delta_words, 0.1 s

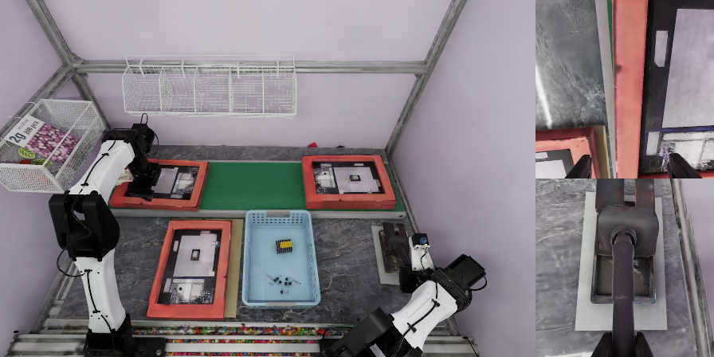R 405 775 296, 13 79 60, 99 -11 -7, 13. L -376 744 547, -9 99 8, 5 -7 100, 56. Camera 873, 1 78 63, 100 -1 0

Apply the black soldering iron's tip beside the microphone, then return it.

R left 11 up 7 near 18 ccw 3 tipleft 1 close 13 L tipaway 0 open 1
